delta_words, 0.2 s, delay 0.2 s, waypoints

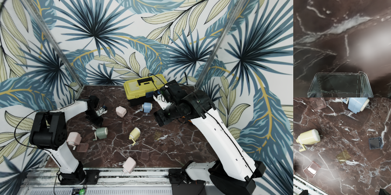R 88 485 271, -22 92 34, 84 0 54, 79. L -357 775 363, -3 100 -5, 87 0 -49, 53. Camera 801, 1 78 62, 100 -1 0

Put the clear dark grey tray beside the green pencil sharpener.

R right 1 tipaway 0 close 1 L down 1 away 5 tipaway 1 tipright 1 close 35
